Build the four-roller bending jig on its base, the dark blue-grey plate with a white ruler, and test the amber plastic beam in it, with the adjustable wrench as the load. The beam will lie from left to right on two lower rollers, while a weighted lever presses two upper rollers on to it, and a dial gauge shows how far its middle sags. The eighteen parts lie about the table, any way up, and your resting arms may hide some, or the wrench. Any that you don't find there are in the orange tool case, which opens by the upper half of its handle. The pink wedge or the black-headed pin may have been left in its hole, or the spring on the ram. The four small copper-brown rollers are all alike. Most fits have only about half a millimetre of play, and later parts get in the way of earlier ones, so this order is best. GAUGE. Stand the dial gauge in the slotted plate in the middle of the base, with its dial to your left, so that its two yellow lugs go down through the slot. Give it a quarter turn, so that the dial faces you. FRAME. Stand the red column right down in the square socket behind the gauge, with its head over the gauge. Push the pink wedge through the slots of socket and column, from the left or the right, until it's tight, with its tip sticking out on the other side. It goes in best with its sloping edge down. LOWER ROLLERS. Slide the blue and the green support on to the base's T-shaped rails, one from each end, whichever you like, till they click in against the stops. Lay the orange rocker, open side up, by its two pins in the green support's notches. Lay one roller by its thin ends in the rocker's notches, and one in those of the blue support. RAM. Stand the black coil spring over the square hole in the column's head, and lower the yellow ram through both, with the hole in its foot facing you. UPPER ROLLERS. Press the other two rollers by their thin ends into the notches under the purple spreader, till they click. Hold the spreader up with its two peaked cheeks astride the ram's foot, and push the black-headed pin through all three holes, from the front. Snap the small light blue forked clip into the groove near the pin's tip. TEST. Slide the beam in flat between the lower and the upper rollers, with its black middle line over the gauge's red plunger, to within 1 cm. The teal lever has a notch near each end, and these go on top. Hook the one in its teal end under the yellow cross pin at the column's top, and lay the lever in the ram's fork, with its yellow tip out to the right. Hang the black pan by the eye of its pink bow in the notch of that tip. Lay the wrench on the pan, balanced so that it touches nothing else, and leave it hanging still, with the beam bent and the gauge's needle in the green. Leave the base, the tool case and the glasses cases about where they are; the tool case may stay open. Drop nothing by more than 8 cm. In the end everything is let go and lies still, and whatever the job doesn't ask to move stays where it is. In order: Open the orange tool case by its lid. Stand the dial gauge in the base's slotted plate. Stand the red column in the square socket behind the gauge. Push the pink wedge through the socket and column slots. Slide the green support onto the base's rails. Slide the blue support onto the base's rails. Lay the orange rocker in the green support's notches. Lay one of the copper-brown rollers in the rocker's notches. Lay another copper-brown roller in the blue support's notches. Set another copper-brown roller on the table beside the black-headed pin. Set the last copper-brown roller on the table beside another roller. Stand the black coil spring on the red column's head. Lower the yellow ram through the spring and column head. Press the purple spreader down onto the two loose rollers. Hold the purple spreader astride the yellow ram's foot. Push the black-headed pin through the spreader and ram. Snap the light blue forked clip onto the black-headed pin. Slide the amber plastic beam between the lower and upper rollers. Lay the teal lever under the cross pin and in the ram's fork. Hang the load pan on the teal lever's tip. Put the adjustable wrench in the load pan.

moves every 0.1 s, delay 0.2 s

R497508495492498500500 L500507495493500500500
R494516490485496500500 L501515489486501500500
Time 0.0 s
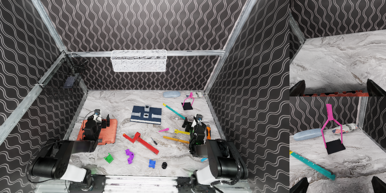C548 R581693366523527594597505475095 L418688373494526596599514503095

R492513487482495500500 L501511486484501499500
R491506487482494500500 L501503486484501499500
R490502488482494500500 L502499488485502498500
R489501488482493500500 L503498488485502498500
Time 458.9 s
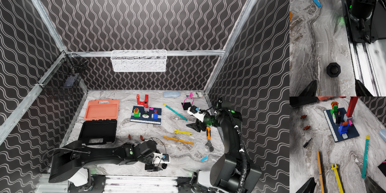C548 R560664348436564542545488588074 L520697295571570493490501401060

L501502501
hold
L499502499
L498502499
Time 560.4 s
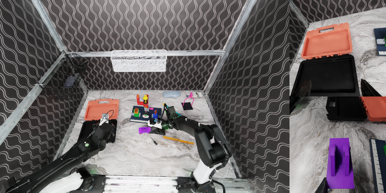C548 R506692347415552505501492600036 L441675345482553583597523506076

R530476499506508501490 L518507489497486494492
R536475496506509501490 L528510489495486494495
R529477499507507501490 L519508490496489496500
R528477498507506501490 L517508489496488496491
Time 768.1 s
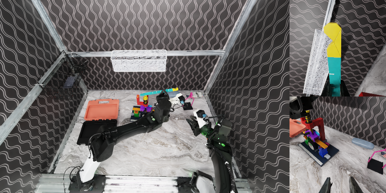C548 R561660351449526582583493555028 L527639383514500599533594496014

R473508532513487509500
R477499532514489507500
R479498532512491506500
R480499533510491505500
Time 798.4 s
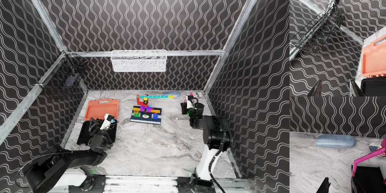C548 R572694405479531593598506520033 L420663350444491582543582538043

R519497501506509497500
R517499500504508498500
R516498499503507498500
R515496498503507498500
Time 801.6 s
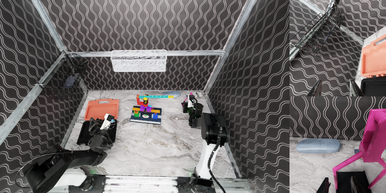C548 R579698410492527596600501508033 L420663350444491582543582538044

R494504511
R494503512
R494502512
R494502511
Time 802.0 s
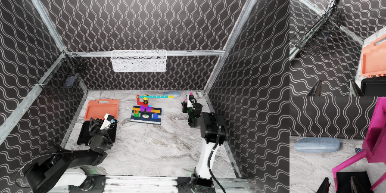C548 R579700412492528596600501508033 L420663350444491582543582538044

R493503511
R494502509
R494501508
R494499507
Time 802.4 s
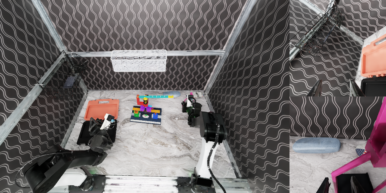C548 R578701413492528596600501508033 L420663350444491582543582538044

R495498507
R495499507
R494499506
R495500505
R497500502
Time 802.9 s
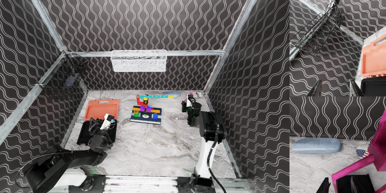C548 R578701414492527596600501508033 L420663350444491582543582538044

hold
hold
hold
R501500500501500500467
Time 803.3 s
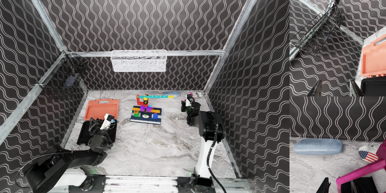C548 R577701415491527596600501509033 L420663350444491582543582538044

R501500500500500500467
R500500500500500500486
R500501500500500500495
R501501500500500500495
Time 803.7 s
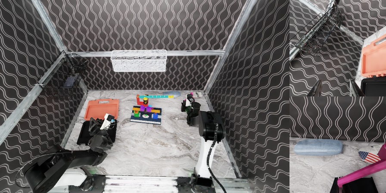C548 R577701415491527596600500509006 L420663350444491582543582538044

R501501500500500500495
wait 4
R500498499
R500496499498500500495
R500487496
R500479493498501500495
R497469481499503500495
R494459470500504500495
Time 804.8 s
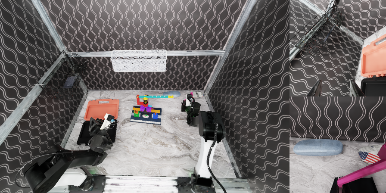C548 R577701415491528596600501509006 L420663350444491582543582538044

R489458461501505500495
R485460459502505500495
R486468461501505500495
R486475460499506500495
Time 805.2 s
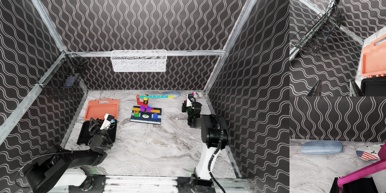C548 R574690406495527596600500505007 L420663350444491582543582538044

R487476460499507500495
R487477461499508500495
R484476462499508499495
R483476463499509499495
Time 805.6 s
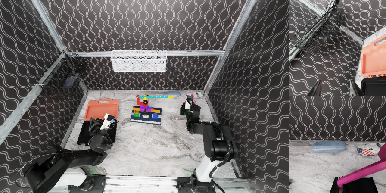C548 R567682393499527596600500501007 L420663350444491582543582538044

R484480465499510499495
R478478467500511499495
R473477469500512499495
R469479478500511500495
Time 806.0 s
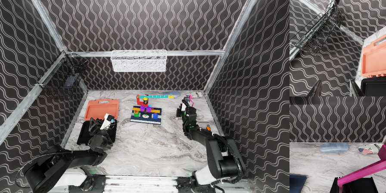C548 R557673385505525597600499496007 L420663350444491582543582538044

R474483486501511500495
R487486495501510500495
R491488501502509500495
R491493503501507500495
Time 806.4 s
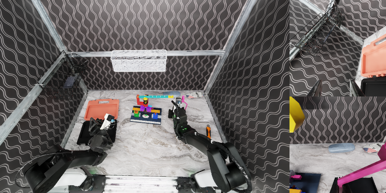C548 R546668382509524597600499491007 L420663350444491582543582538044

R489496504500505500495
R492496502500503500495
R494494501
R494495500
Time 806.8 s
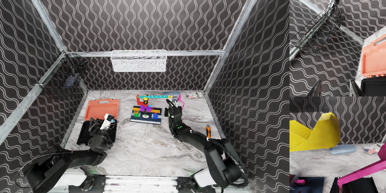C548 R542668383512524596599499488007 L420663350444491582543582538044

R492495500
R492496500
R495495499
R495495499
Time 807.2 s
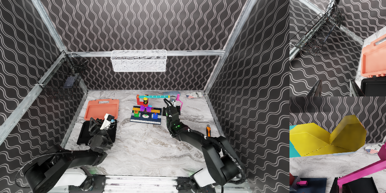C548 R539668384513524596599499487007 L420663350444491582543582538044

R494496499501500500495
R495496499
R497495498
R499493498
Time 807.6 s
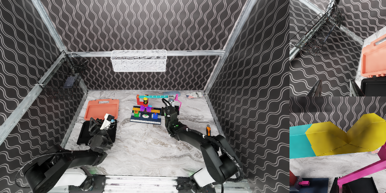C548 R538669384512525596599498488007 L420663350444491582543582538044

R499493498
R499493498
R499493499
R499493499
R500493499
R501494499
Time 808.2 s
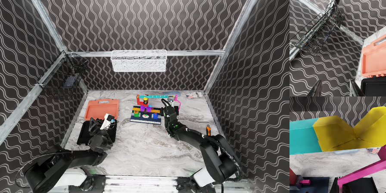C548 R537669384512524596599498488007 L420663350444491582543582538044

R501494499
R501495499
R500495499
R500496499
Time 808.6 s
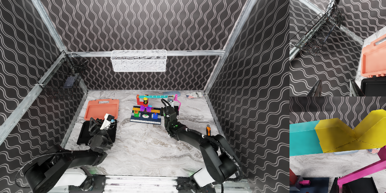C548 R538669384513524596599498487007 L420663350444491582543582538044

R500498500
hold
hold
hold
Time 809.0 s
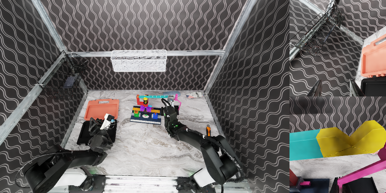C548 R538667384513523596599499487007 L420663350444491582543582538044

R498502500498500500495
R496503500496499500495
R494502500497499500495
R493503499
R495504499
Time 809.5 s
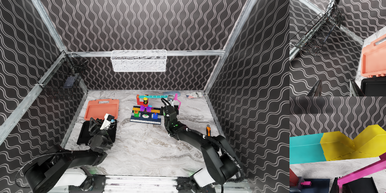C548 R537667384512524596599499488007 L420663350444491582543582538044

R497504499
R500504500
R500505500
R500504500
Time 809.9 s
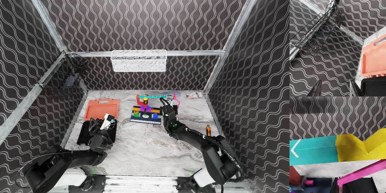C548 R535666384511525596599499488007 L420663350444491582543582538044

R500504500
R500504500
R500504500
R500503500
R500503500
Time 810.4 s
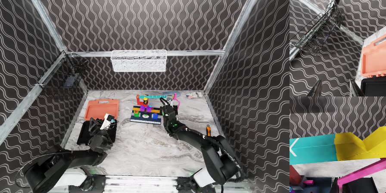C548 R535667384512525596599499488007 L420663350444491582543582538044

R499503500
R499503500
R500503500
R500503501
R500503501
R500503501
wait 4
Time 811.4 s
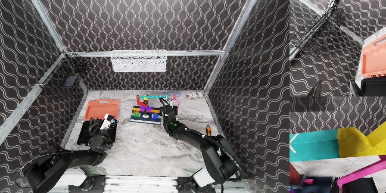C548 R535668384512526596599498488007 L420663350444491582543582538044

R499500500
R498500500
R496500500499499500495
R495499500
R493499500
R492500500
R492501500
R493502500
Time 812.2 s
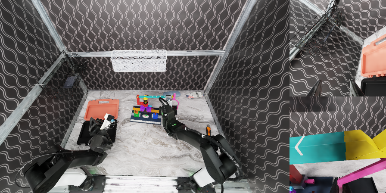C548 R533667384511526596599499489007 L420663350444491582543582538044

R494501499
R494501499
R494501500
R494501500
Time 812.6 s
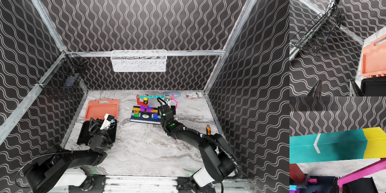C548 R532668384511526596599498489007 L420663350444491582543582538044

R494501500
R495501500
R496500500
R498500499
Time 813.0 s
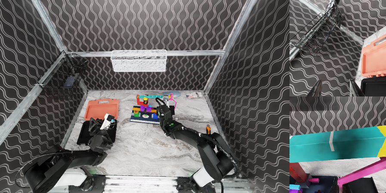C548 R530668385511526596599498489007 L420663350444491582543582538044

hold
hold
hold
R500502499
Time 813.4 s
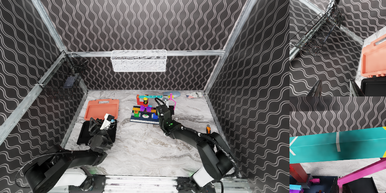C548 R529668385511526596599499489007 L420663350444491582543582538044

R500503499499500500495
R500505499
R500506499498500499495
R500508499
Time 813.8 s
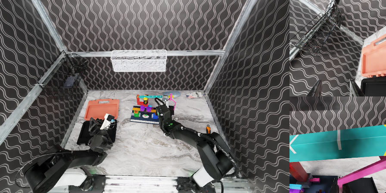C548 R529668384511527596599499489007 L420663350444491582543582538044

R501509499
R500509499
R501509499499501499495
R501508498
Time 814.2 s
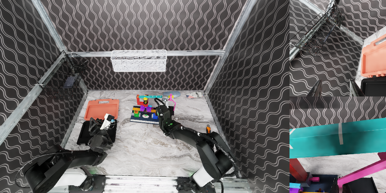C548 R529670384511528595599498489007 L420663350444491582543582538044

R501506498
R501504498
R501504498
R501504499
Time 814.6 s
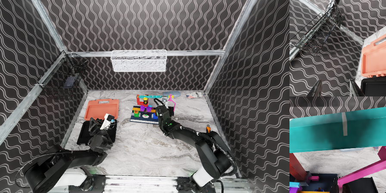C548 R529671384512528595599497488007 L420663350444491582543582538044

R501504499
R501504499
R501503499
R500502499
hold
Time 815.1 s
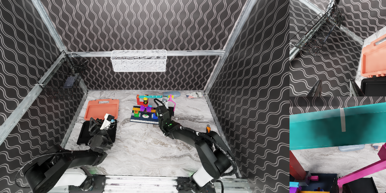C548 R529671384512528595599497488007 L420663350444491582543582538044

hold
R500501500499500500530
R500501500499500500530
R500501500499500500522
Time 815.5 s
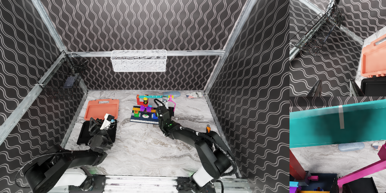C548 R529671384512528595599497488014 L420663350444491582543582538044

hold
hold
hold
R500501497
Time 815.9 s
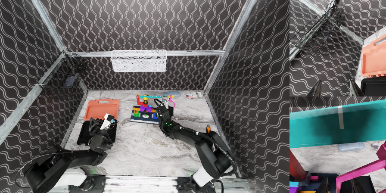C548 R529671384512528595599498488035 L420663350444491582543582538044

R501500495
R500499488
R501498481498501499500
R504498473496500499500
R508495469494500500500
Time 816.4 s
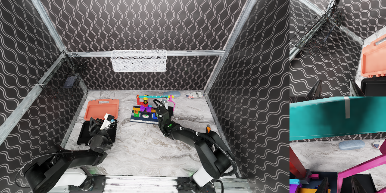C548 R528673382512530595599496489035 L420663350444491582543582538044

R522498470488501502500
R534505471482501503500
R530509478484501502500
R534515480481500502506
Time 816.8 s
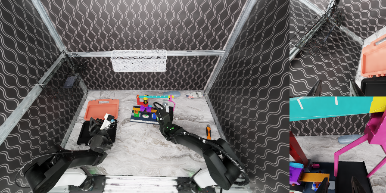C548 R533671373512539591599497488035 L420663350444491582543582538044

R534518480479499503506
R531516481480498504500
R534510481481499505500
R533507481481498506500
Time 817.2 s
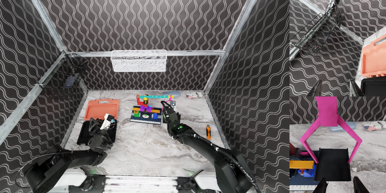C548 R545677368514556582599497486041 L420663350444491582543582538044

R528504484483498506500
R530504484483498506507
R530506483483497505507
R527505483484496505500
